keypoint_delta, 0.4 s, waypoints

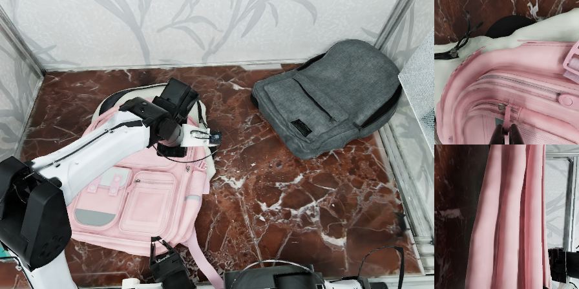R -150 722 138, -48 12 87, -6 -99 10, 42. L -111 677 389, 6 93 37, -7 37 -93, 5. Camera 789, -2 87 48, 100 2 0

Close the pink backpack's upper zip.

R500501502497458504502541496 L500502499498504488499497507
